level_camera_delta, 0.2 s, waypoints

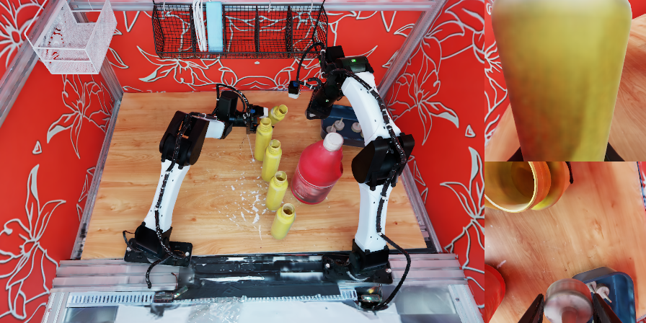R 244 681 609, -17 95 27, 36 -19 91, 42. L 117 791 658, 98 17 10, 2 40 -91, 49. Camera 871, 1 86 51, 100 -1 0

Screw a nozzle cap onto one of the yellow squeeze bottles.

R478465487509484500496 L501492498502502498496
